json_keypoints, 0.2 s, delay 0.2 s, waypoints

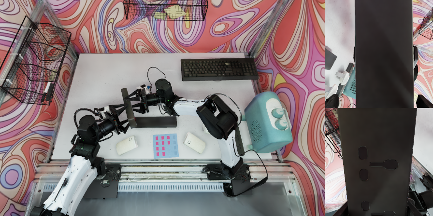R 280 163 183, -14 99 -9, -35 -13 -93, 56. L 225 159 194, 67 -72 -17, 34 10 93, 88. Camera -142 -2 945, 46 1 -89, 0 -100 -1
{"right": {"points": [296.2, 44.4, 193.5, 293.0, 167.8, 218.6, 266.5, 157.8, 147.5]}, "left": {"points": [144.1, 245.6, 214.4, 243.2, 164.6, 244.5, 206.5, 153.7, 143.9]}}

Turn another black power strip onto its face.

{"right": {"points": [296.8, 44.5, 193.9, 285.7, 165.1, 199.2, 273.8, 160.4, 166.9]}, "left": {"points": [145.4, 246.6, 218.2, 245.3, 167.6, 251.3, 210.5, 155.0, 149.6]}}
